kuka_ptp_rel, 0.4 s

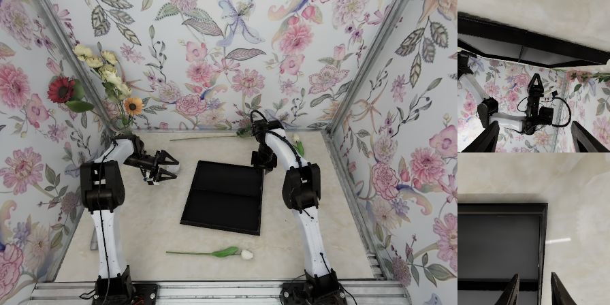R joints 17 144 136 -86 -1 24, 449 -172 70, -5 0 -100, -15 -99 0, 33. L joints 5 136 110 -79 66 -84, 428 190 117, -3 -92 -39, 98 4 -18, 76. Camera -104 -22 883, 63 -1 -78, -1 -100 1

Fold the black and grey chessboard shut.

R: GRIP(33.5)
L: PTP_REL {A1 0.01, A2 -0.34, A3 -0.21, A4 0.09, A5 -0.02, A6 -0.32}
L: GRIP(75.6)
